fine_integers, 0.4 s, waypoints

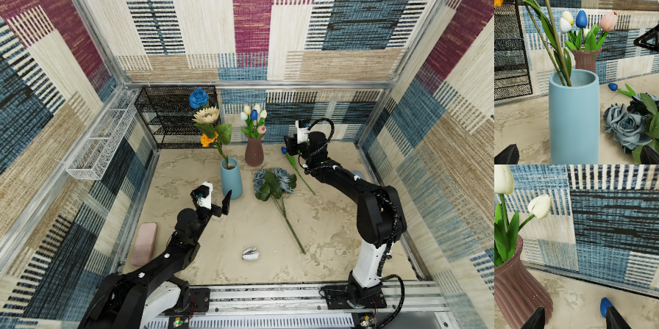R 570 -132 228, 91 34 -24, 32 -94 -11, 47. L 329 172 202, 92 -39 -1, -39 -92 0, 90. Camera -85 59 870, 62 0 -78, -2 -100 -2
56964,-13161,22801,-22553,-2781,-17316,4740,32950,17234,20177,20102,-4095,19864,9018

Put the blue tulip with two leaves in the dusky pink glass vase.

58229,-17328,11537,-27977,-4619,-10093,4850,32950,17237,20181,20101,-4096,19863,9080
